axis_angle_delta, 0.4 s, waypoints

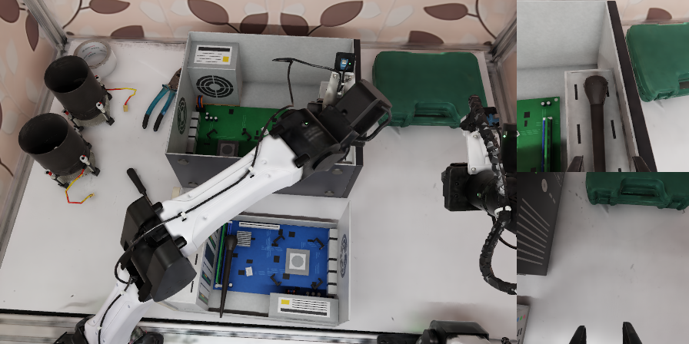R 267 -307 229, 57 3 -82, 4 -100 -1, 24. L 408 -133 207, 71 -23 -66, -22 -97 11, 31. Camera -3 1 857, 41 2 -91, 0 -100 -2

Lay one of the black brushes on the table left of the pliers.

right position: 0.0 0.0 0.0; rotation: 0.39 -0.17 0.91 0.4; gripper: 2.4
left position: 2.5 -0.4 -2.8; rotation: 0.24 -0.96 0.10 1.9; gripper: 3.2
